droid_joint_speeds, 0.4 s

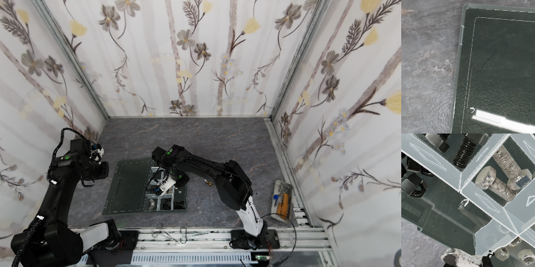R joints 56 117 101 -72 1 -75, 220 30 100, 3 0 -100, 75 66 2, 19. L joints 16 67 59 -64 3 5, 238 365 162, 32 5 -95, 16 -99 0, 20. Camera -130 -74 887, 64 0 -77, -1 -100 0

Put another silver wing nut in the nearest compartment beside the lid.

[0.25, 0.22, 0.34, -0.10, 0.04, -0.47, 1.00, 0.00, 0.00, 0.00, 0.00, 0.00, 0.00, 0.79]
